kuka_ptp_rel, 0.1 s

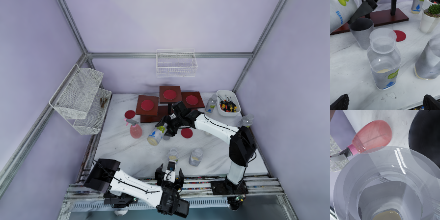R joints 41 106 85 -29 -38 78, 289 85 174, -2 79 -61, -41 -56 -71, 62. L joints -108 88 57 -64 -63 -95, 73 32 150, 86 -23 -46, -26 -96 -1, 91. Camera -117 74 883, 62 -2 -79, -3 -100 1

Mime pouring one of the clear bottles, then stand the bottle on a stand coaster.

R: PTP_REL {A1 0.24, A2 0.80, A3 2.97, A4 -0.40, A5 2.29, A6 -4.68}
R: GRIP(21.8)
L: PTP_REL {A1 2.18, A2 -0.76, A3 -1.90, A4 5.40, A5 0.39, A6 4.67}
L: GRIP(91.6)
